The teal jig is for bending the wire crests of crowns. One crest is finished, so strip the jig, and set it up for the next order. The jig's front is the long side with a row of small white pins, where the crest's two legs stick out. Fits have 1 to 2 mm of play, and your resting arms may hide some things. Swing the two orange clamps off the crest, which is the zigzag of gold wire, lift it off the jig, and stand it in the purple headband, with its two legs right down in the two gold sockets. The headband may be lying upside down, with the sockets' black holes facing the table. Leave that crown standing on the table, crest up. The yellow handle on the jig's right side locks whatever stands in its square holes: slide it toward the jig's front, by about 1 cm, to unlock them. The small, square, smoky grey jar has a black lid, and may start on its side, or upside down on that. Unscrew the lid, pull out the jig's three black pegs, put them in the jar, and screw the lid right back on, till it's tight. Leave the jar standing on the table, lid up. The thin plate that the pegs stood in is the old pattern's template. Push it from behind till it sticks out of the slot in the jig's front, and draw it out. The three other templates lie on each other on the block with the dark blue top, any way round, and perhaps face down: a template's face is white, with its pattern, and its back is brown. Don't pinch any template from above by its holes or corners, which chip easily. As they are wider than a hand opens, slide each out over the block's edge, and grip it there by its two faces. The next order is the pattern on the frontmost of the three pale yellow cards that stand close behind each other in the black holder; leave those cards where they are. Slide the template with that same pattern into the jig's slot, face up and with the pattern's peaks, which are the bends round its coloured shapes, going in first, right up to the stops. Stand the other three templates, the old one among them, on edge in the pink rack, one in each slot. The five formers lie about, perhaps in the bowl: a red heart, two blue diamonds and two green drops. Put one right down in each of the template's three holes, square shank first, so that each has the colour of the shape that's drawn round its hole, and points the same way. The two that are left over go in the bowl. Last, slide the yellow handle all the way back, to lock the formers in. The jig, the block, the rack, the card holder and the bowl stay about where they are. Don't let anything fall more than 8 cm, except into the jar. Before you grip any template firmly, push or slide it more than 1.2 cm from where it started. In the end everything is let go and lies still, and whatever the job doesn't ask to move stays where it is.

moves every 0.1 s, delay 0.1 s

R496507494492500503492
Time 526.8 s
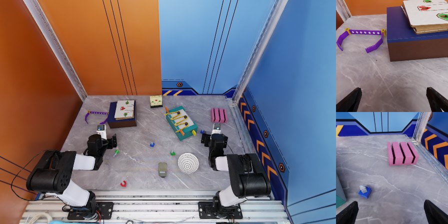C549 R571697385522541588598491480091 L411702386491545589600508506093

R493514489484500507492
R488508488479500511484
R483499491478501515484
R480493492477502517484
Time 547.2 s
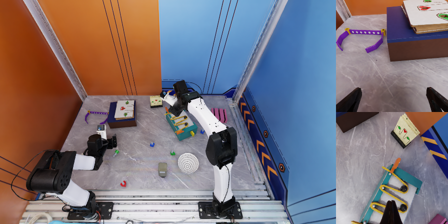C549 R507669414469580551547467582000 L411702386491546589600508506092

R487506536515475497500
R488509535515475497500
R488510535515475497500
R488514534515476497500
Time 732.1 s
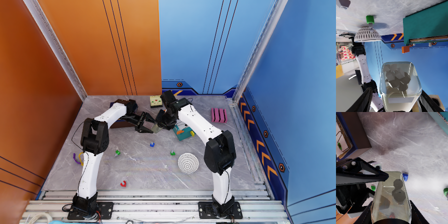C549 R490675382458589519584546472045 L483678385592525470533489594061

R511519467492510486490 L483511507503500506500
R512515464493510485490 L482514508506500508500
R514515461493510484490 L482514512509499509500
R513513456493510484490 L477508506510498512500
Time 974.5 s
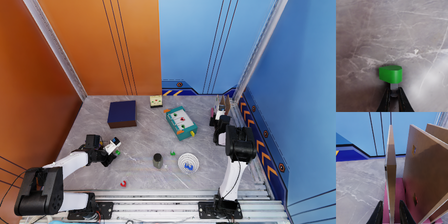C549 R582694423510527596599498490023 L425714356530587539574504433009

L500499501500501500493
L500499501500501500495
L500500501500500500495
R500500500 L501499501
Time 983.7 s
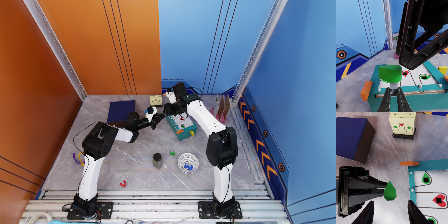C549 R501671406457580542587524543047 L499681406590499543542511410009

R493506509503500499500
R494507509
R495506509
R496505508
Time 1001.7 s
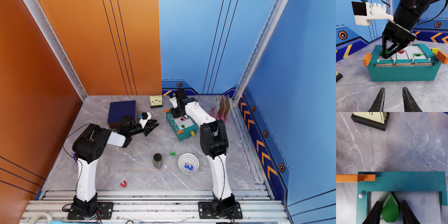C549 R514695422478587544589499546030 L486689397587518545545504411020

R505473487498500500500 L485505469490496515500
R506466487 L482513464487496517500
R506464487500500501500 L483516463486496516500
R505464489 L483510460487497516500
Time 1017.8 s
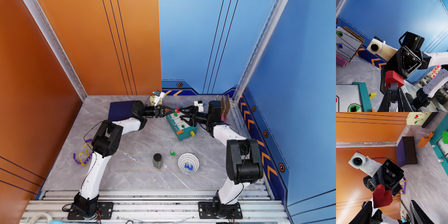C549 R517662396411519541518598495053 L512658397598487488483437424009

R493489511
R495487510503501501500
R498487509503501501500
R500486509503501501500
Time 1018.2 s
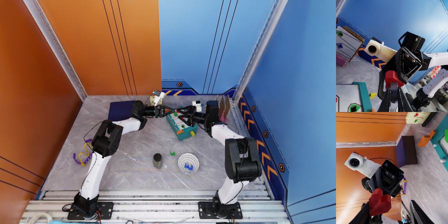C549 R515663397410519540518598495053 L512658397598487488483437425009

R500487508503501500500
R500488507503501500500
R500489507
R500493505
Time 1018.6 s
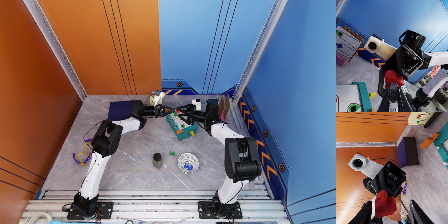C549 R515660398411518541518598497053 L512658397598487488483437425009

R500497503
hold
hold
R500500500499500500492
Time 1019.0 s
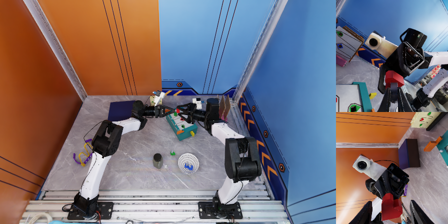C549 R515660399411518542518598498052 L512658397598487488483437425009

R500500500499500501492
R500500500499500501484
R500500500500500500484
R500499500501500500484
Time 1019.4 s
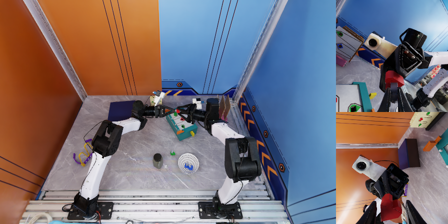C549 R515660399411518542518598497031 L512658397598487488483437425009

R500499500501500500484
R500499500501500500484
R500499499501500500484
R500499499501500500492
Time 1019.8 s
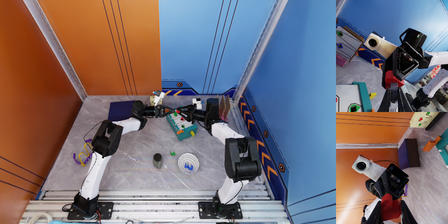C549 R515660399411518542518598497026 L512658397598487488483437425009

R500499499501500500492
R500499500501500500492
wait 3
L500500499500500500529
L500500499500500500529
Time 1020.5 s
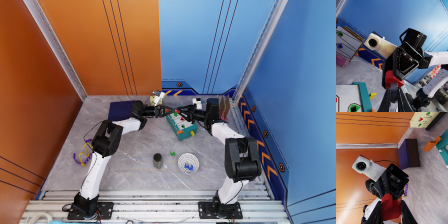C549 R515660399411518542518598497026 L512658397598487488483437425016

L500500499500500500522
hold
hold
hold
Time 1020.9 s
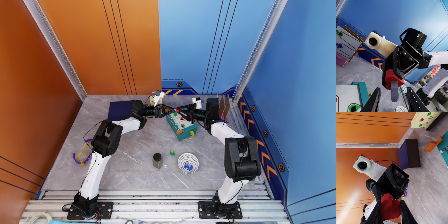C549 R515659399411517542518598498026 L512658397598487488483437425038

hold
L499499497501501500500
L499497494502503500500
L491499497
L485501500501501500500
L482503502
L480505504
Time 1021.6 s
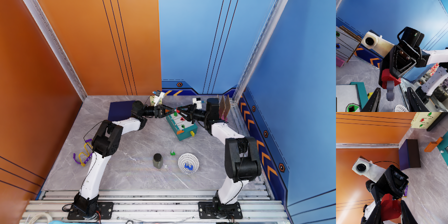C549 R515659399411517542518598498026 L510658396598487487481438424038

L483505503
L487505501499500501500
L490507500
L490507500
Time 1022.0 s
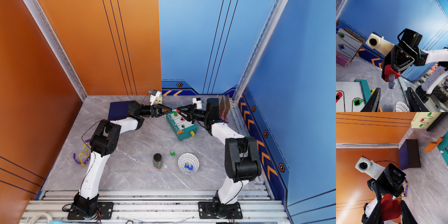C549 R515659399411517542518598498026 L506658397598487487482438424038

L488506501498500501500
L487507502
L489507502
L493505501
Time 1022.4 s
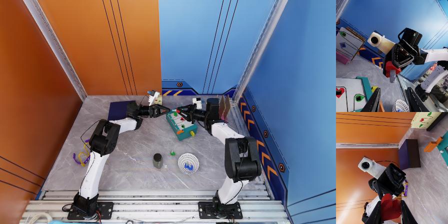C549 R515659399411517542518598498026 L504659398598487488482438424038

L495505500
L497506499
L497506500
L497506500
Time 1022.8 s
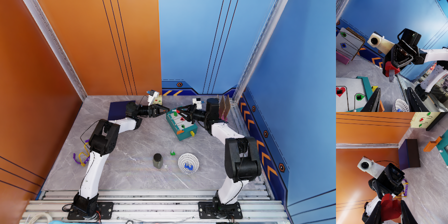C549 R515660399411517542518598497026 L504659398598487487482438424038

L497505500
L498504501
L498502501
hold
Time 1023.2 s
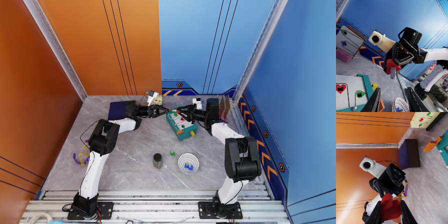C549 R515660399411517542518598497026 L503660398598487487482437425038

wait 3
R503512499496502493490 L501515494508498504492
R506523498492503485490 L502528488516497507492
R508524500490504480490 L501535480520498510495
R509515502492504478490 L500522474526500509500
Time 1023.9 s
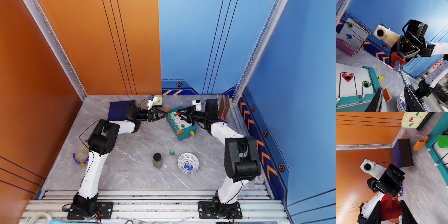C549 R516666398414530542528595489026 L502673396599495490489438423030

R509508503495503481490 L499505476526501506500
R510510503495503479490 L499503473527503506500
R511512504493504476490 L499509471525505507500
R511512507493504473490 L498515468524507507500
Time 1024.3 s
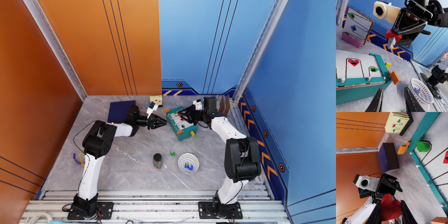C549 R518668400424548543546587485026 L500680389599506490493454412030

R513515508492505471490 L497517467523508507500
R515521506490505471490 L496517466523510506500
R516524505489506471490 L496517465522512505500
R517522504489506471490 L496515465522513504500
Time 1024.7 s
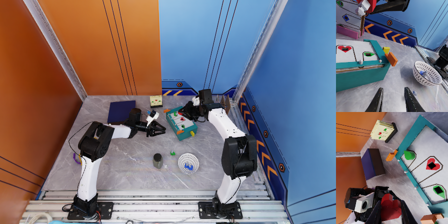C549 R520669403441568543567571479026 L498690381598517485491470405030

R517519504489506471490 L496515463522515502500
R517517504490506472490 L495514463521516501500
R517516503490506472490 L496513463520517500500
R518517501489507472490 L498510469518516498500
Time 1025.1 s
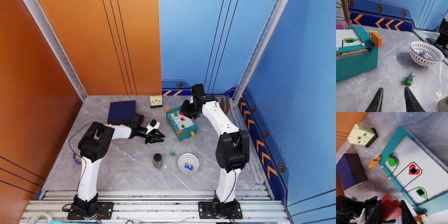C549 R523673405466586539584546471026 L496700371594526476478489403030

R519517500489507472490 L501508476516515497500
R519516499489507472490 L505509482512512496500
R520516498488507472490 L509514484507510497500
R518514499489506473490 L512512481503508498500
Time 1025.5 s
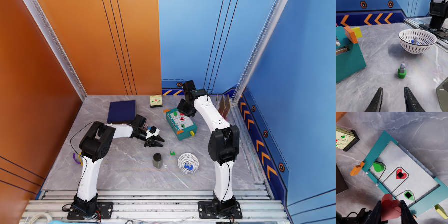C549 R525676407487593534591525466026 L496703368592528471469502405030

R516514498489506474490 L515507481500507499500
R512512501493505479490 L512500486500505499500
R508509504496505485490 L507499491499503499500
R507507506498505489490 L503499494
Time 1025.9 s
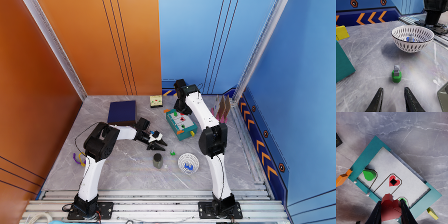C549 R525678410505595530594506465026 L500705364590528467465505407030

R507504506499505492490 L501500495
R506508504499505494490 L501500494497501500500
R506511501498505495490 L500500494497501500500
R504513501498504495490 L500500494497501500500
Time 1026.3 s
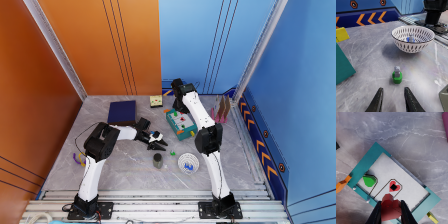C549 R525678412510594532593502464026 L500706364590528468465505407030

R503512502498504496490 L500499496
R504512500498504496490 L501498496
R506511498497504497490 L501498497
R507511496497504497490 L501498497
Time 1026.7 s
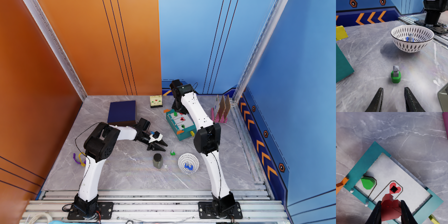C549 R524680413512594531593500464026 L500706364590528467465504407030

R507511496497504497490 L500498498
R506509497498504498490 L500498499
R505502499500504498490 L500498499
R505500500501504499490 L500498499
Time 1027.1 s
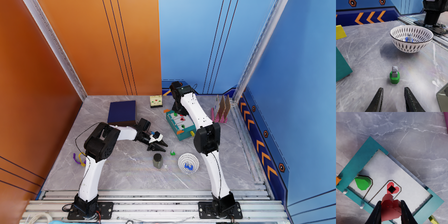C549 R525683412513595528593498464026 L500706363590528467464503407030

R505499500501504499490
R505498500501504499490
R504495500501503499490
R504495500
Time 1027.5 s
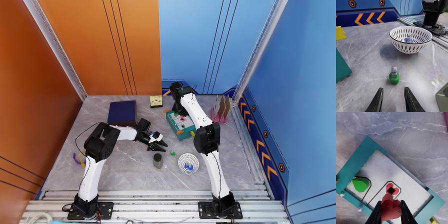C549 R525684412514595528592497462025 L500705363590527466464503407030

R503495500
R502496499
R501497499
hold
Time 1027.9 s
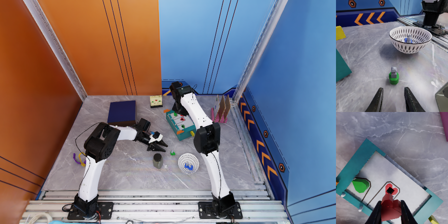C549 R526683412515595528592497461025 L500706363590527466464503407030

hold
hold
hold
hold
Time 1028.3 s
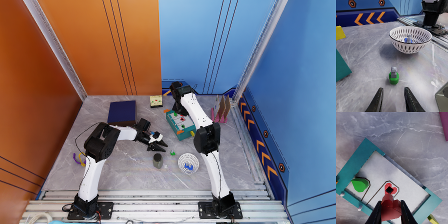C549 R526683412515595528592497461025 L500705363590527466464503407030

hold
R499501502 L507499502
R498502503501500501490 L513500502501499499500
R498504502 L517502499
R499508501 L518504497
R499507500 L512505500
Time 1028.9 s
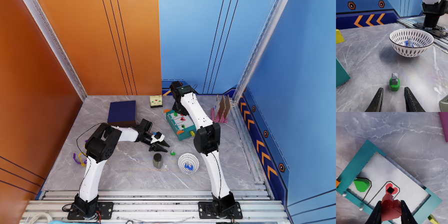C549 R526684412515595528592497461025 L504705361590526465463503407030

R499504500 L510505502
R499501501 L508507502501498502500
R499501500 L507509501
R499501500 L509510500
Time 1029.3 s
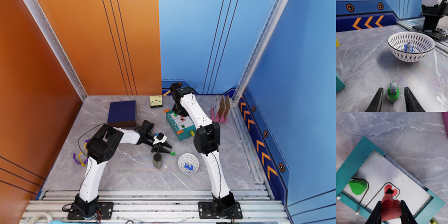C549 R526686412515595527592496461025 L507704359590524464462503408030

R499501500 L508512501501498503500
L506512503501498503500
R499500500501500500490 L505513503501497503500
R499501499 L506513503501497503500
